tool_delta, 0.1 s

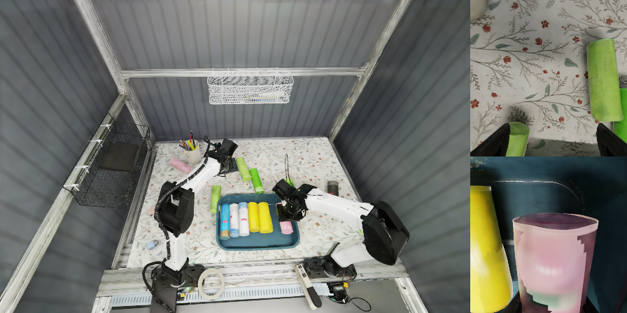R 225 849 335, -6 100 5, 100 5 5, 44. L -52 776 558, 1 87 48, 97 -13 21, 77. Camera 908, 0 77 63, 100 0 0

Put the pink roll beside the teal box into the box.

R517482523507508501456 L500500500500500500501
